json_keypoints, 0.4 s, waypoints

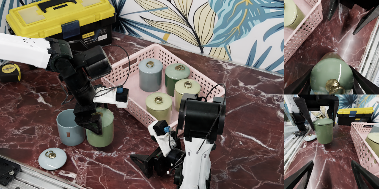R 203 -100 63, 21 95 -21, 97 -22 -2, 89. L 201 33 116, 11 -34 -93, -95 -30 0, 79. Camera -595 -475 1060, 67 32 -67, 42 -91 -1
{"right": {"points": [177.1, -214.6, 88.5, 149.5, -88.0, 64.3, 255.9, -112.3, 62.1]}, "left": {"points": [187.4, 74.4, 228.0, 153.5, 18.5, 115.9, 247.9, 47.9, 116.3]}}

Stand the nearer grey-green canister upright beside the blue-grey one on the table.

{"right": {"points": [176.8, -214.9, 88.1, 148.3, -88.4, 64.3, 255.1, -112.0, 62.3]}, "left": {"points": [192.6, 71.5, 183.3, 174.7, 19.2, 72.9, 231.1, 33.1, 72.5]}}
